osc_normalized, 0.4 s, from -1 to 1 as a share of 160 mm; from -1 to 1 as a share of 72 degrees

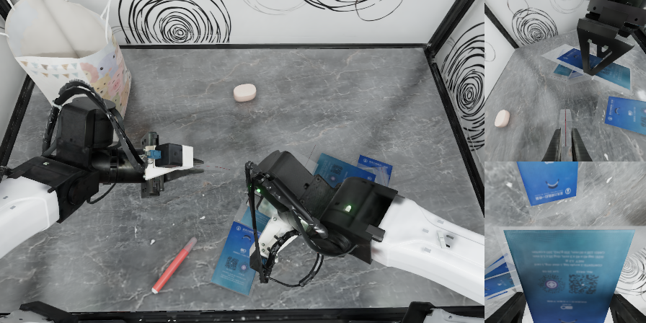R 230 -71 148, 48 18 -86, 34 86 38, 79. L 272 75 191, 19 -89 -41, -94 -6 -32, 10. Camera 3 1 721, 47 -1 -88, 0 -100 1

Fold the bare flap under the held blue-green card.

[-0.151, 0.189, -0.246, 0.084, 0.211, -0.374, -0.39, 0.382, 0.412, 0.342, -0.005, 0.076, 0.333, 1.00]
